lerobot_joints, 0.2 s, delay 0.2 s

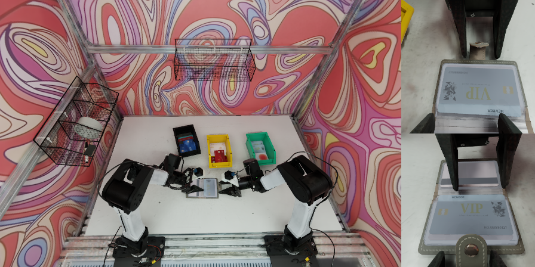R joints 24 109 33 23 -57 -43, 244 -42 13, -1 91 -42, 100 -1 -4, 43. L joints -23 103 39 7 51 52, 261 55 23, 2 -84 -54, -100 -2 -1, 56. Camera -130 61 878, 64 -1 -77, -1 -100 0
{"right_j1.pos": 24.0, "right_j2.pos": 108.7, "right_j3.pos": 33.0, "right_j4.pos": 23.5, "right_j5.pos": -56.5, "right_j6.pos": -43.3, "right_grip.pos": 47, "left_j1.pos": -23.4, "left_j2.pos": 103.3, "left_j3.pos": 38.6, "left_j4.pos": 6.9, "left_j5.pos": 50.7, "left_j6.pos": 51.5, "left_grip.pos": 62}

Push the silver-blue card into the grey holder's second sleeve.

{"right_j1.pos": 26.3, "right_j2.pos": 102.9, "right_j3.pos": 36.3, "right_j4.pos": 11.5, "right_j5.pos": -50.3, "right_j6.pos": -43.9, "right_grip.pos": 48, "left_j1.pos": -22.4, "left_j2.pos": 103.0, "left_j3.pos": 37.1, "left_j4.pos": 6.3, "left_j5.pos": 54.2, "left_j6.pos": 53.1, "left_grip.pos": 61}
